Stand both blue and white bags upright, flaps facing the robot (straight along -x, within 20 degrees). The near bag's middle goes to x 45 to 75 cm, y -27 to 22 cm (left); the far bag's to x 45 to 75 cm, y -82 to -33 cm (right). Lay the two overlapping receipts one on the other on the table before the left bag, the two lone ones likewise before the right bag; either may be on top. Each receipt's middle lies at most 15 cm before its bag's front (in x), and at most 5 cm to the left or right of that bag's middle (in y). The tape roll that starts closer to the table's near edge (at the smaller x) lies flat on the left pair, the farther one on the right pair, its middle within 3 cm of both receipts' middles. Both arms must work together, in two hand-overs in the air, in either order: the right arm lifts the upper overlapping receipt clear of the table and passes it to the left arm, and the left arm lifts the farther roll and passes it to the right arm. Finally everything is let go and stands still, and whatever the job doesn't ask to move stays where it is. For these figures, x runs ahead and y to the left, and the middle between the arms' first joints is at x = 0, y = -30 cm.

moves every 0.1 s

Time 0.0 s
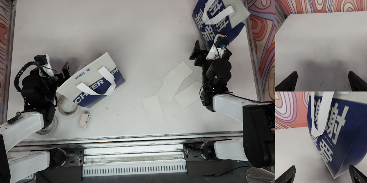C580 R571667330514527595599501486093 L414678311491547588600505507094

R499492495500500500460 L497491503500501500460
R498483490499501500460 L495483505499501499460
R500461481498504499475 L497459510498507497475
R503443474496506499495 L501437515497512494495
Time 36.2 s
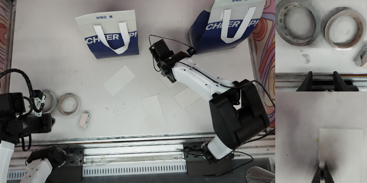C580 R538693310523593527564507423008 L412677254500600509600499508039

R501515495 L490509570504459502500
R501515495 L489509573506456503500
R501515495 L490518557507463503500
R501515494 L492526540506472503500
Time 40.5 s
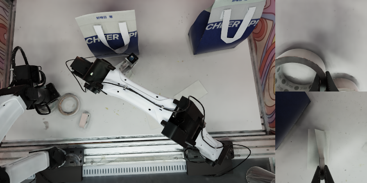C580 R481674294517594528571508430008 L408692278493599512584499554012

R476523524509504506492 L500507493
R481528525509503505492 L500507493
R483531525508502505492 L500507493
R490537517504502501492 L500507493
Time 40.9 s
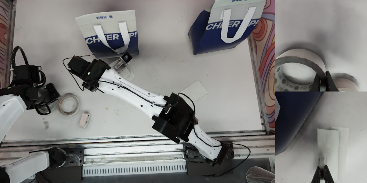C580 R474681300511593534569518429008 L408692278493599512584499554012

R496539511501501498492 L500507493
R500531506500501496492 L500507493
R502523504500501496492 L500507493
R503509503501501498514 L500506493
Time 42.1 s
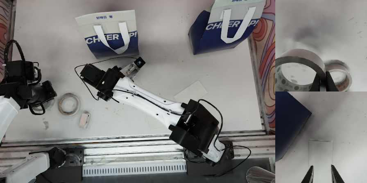C580 R490676296517588545567523430031 L411680278494599513590500544012

R575480482525508494500 L539473494498531500490
R577485484521509496500 L545482494498529500490
R578485485518509497500 L546485496499527499490
R579488482509510498500 L547489500500524499490
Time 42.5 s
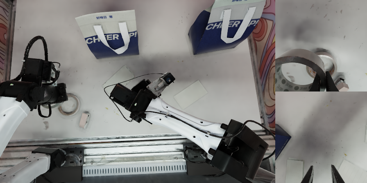C580 R516674287526579556565529429031 L426675277497599512599501514012

R581493478500510499500 L547492502501521499490
R581499471486510499500 L547496504500519499490
R580506461472508500500 L547499505500518499490
R568510457464504500500 L547500507501517499490
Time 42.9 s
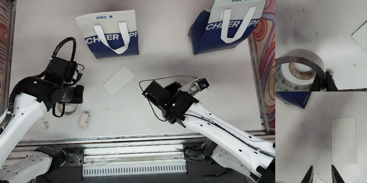C580 R543672282532584543553521418031 L441676278500599511600501491012

R558513453459500500500 L548500508502516499490
R536511460467496500500 L549500510502515499490
R520508468475494501500 L549500511502515498490
R508505476485494501500 L549500512502515498490
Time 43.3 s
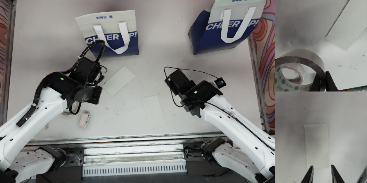C580 R555675276533592518551499414031 L455677279501600510597502474012

R504503483491495501500 L549501511502516498490
R504501487494497500500 L550500510502517498490
R504500489495498500500 L550500510502519498490
R504500490496499499500 L543498509502517498490
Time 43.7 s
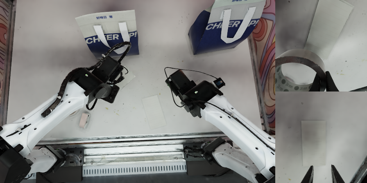C580 R555675273532594514554494416031 L472679282503599510590502456012

R504500491497500499500 L536497508501515498490
R504500492 L523496505501510498490
R503500494 L514496503500507498490
R501500497 L507497501500504498490
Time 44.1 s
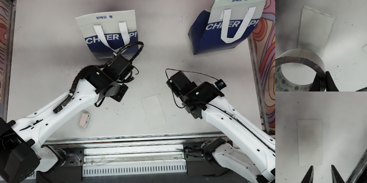C580 R556675271533594512554492416031 L478679284505599511586501449012

L505497502500503499490
L505497502
L505497502
L505497502
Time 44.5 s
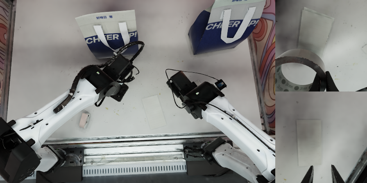C580 R556675271533594512554492416031 L479679284505599511585501448012

L504498501
L502499500
hold
hold
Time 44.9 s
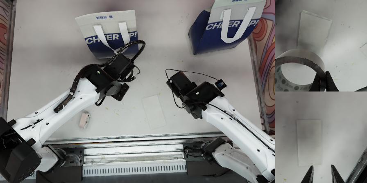C580 R556675271533594512554492416031 L479678284506599511584501447012

hold
hold
hold
R504510503 L504504503
R508518505 L507508507
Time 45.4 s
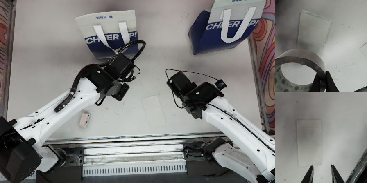C580 R557676271533594512554491416031 L480679285506599511584501446012

R512530508 L512514512
R512533511 L515516514
R509531514502498502500 L515515514
R503520514503497502500 L512508511
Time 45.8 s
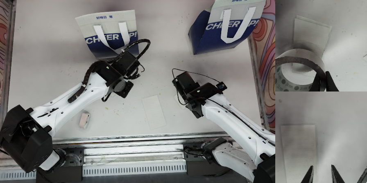C580 R562686271534594508551488415031 L483684288504600509584501446012

R499517514504497502500 L510507509502500498490
R497516511504497502500 L508508508502499498490
R499518508502497501500 L508510508
R499514506502498501500 L506509506
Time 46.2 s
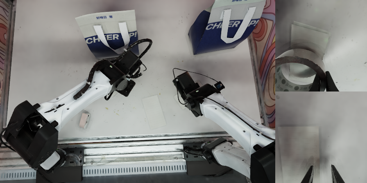C580 R562690273533594510553490416031 L484687289504600509584501446012

R499511507502498501500 L505507505
R498510506 L504506504
R499510505 L503507504
R499511504 L502509502
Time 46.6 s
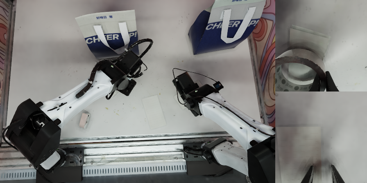C580 R562693274533594510553491416031 L485688290505599510584501446012

R499511504 L501510500
R499512504 L499510499
R499513503 L499510498
R500513502501499500468 L498509498
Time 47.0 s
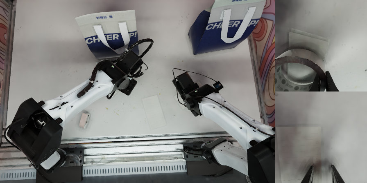C580 R562693274532594512553492416022 L486689291506599511584501446012

R500512502501499500468 L497509497
R503512497498499499488 L496508497
R501512499499499500492 L496507497
R501511499499499500492 L496507497
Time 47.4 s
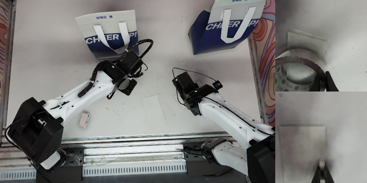C580 R562693275532594512554493416008 L486690291506599511584501446012

R501511499499499500492 L497506497
R501511499 L499503499500500500525
R501511499 L499502499500500500525
R501511499 L499501499500500500519
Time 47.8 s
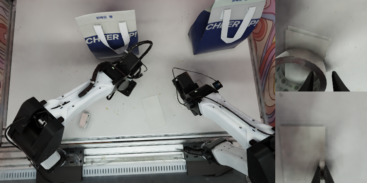C580 R562693275532594512554492416008 L486691290506599511584501446035

R501511499
R501511499
R501511499
R501511499
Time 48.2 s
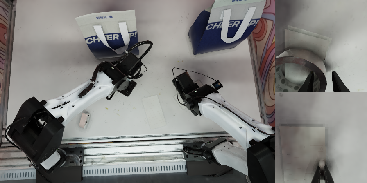C580 R562693275532594512554492416008 L486692290506599511584501446035

R501511499
R501511499
R501511499
R501511499
